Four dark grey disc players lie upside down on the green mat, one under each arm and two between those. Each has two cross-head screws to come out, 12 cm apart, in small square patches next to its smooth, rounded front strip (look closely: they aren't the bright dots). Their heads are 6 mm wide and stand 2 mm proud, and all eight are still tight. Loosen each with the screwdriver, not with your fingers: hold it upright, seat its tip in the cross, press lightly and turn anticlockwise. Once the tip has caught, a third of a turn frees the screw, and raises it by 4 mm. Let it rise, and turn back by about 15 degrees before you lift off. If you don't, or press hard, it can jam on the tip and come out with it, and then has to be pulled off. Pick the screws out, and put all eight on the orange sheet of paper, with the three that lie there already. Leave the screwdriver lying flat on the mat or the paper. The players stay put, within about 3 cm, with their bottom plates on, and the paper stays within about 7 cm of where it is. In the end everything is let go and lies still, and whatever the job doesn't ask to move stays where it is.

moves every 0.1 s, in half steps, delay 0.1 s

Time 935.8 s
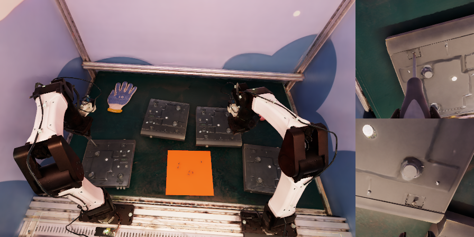C557 R567692355498600501598501522019 L410676343497600500597503476026

L504524495492470496490
L504524495492466496490
L504524495492464496490
L504524495492464496490
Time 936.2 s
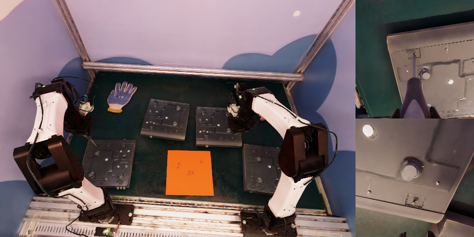C557 R567692355498600501598501522019 L410676343498600500599502488026

L504524495492464496490
L505522494492460496490
L505522494492456496490
L504522495492466496490
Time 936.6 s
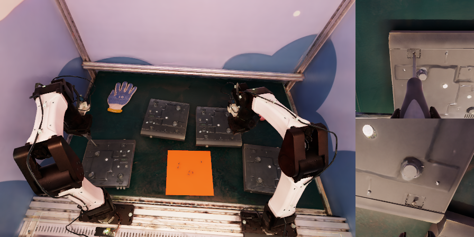C557 R567692355498600501598501522019 L410676343498600500600502505026

L504520495492478496490
L504520495492488496490
L504518495492492496490
L500500500500500500490
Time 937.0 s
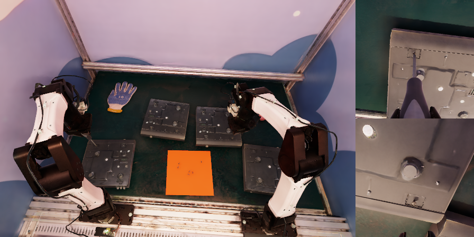C557 R567692355498600501598501522019 L410676343498600500599502512026

hold
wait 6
L500500500500484500490
L501502502502468499490
L503506500502448499490
